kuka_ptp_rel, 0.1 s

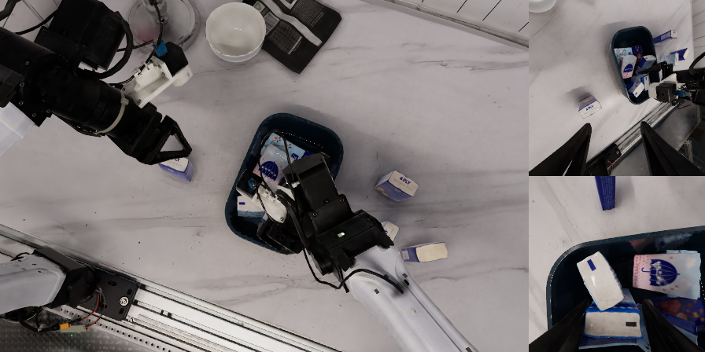R joints 46 100 60 -24 -16 -28, 240 15 58, 9 49 -87, 98 -19 0, 67. L joints -7 83 76 -73 28 9, 267 192 195, 10 -49 -87, -35 -83 43, 65. Camera 145 0 751, 20 7 -98, 34 -94 0

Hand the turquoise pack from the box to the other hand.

R: PTP_REL {A1 0.01, A2 0.00, A3 0.02, A4 0.10, A5 0.07, A6 0.06}
R: GRIP(64.9)
L: GRIP(66.1)
